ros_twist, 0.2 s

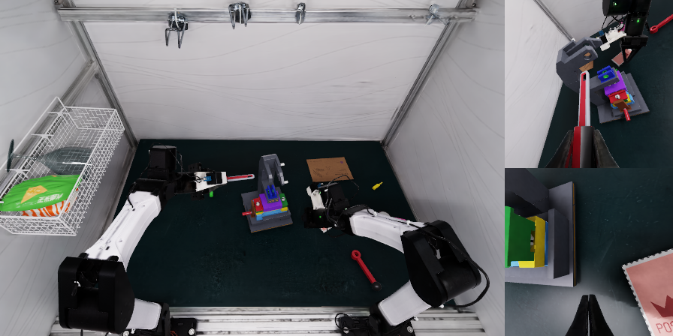R 338 -140 50, 44 38 -81, 19 -92 -34, 0. L 355 137 249, 40 -82 -41, -81 -10 -58, 22. Camera -121 56 877, 64 -1 -77, -1 -100 1

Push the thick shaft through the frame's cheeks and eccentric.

right_twist: {linear: {x: 0.011, y: 0.013, z: -0.021}, angular: {x: 0.01, y: 0.00, z: 0.01}}
right_gripper: {position: 0.000}
left_twist: {linear: {x: 0.000, y: 0.000, z: 0.000}, angular: {x: 0.00, y: 0.00, z: 0.00}}
left_gripper: {position: 0.009}
